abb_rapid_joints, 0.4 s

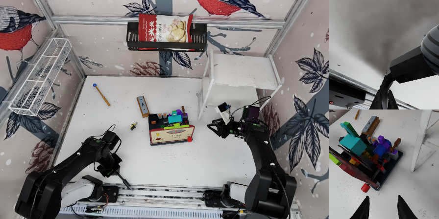R joints -11 74 51 -37 -49 -35, 305 -233 167, 44 68 -58, 69 -67 -27, 38. L joints -20 65 30 -60 16 -68, 95 222 34, -20 -21 -96, 76 -65 -1, 9. Camera -108 -19 932, 54 2 -84, 4 -100 0
T_ROB_R: MoveAbsJ [-10.7,74.3,50.7,-37.3,-48.6,-35.4], vmax, fine, tool0;
T_ROB_R: g_MoveTo 37.8;
T_ROB_L: MoveAbsJ [-19.7,64.9,29.5,-60.4,16.0,-68.0], vmax, fine, tool0;
T_ROB_L: g_MoveTo 9.0;

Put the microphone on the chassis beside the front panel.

T_ROB_R: g_MoveTo 38.8;
T_ROB_L: MoveAbsJ [-19.8,64.6,30.9,-62.1,15.9,-67.9], vmax, fine, tool0;
T_ROB_L: g_MoveTo 0.0;
